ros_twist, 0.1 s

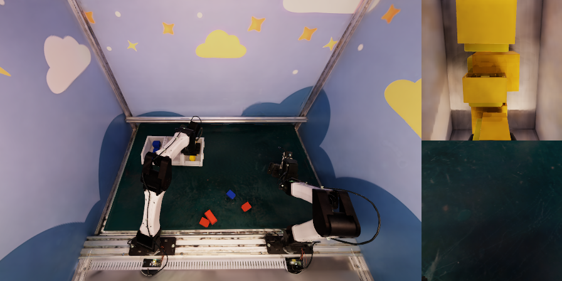R 369 -350 63, 76 -20 -62, -27 -96 -1, 97. L 460 152 72, 23 0 -97, -6 -100 -1, 22. Camera -113 48 908, 63 -1 -78, -1 -100 0

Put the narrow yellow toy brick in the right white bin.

right_twist: {linear: {x: 0.000, y: 0.000, z: 0.000}, angular: {x: 0.00, y: 0.00, z: 0.00}}
right_gripper: {position: 0.097}
left_twist: {linear: {x: -0.004, y: 0.004, z: -0.005}, angular: {x: 0.00, y: 0.00, z: 0.00}}
left_gripper: {position: 0.000}
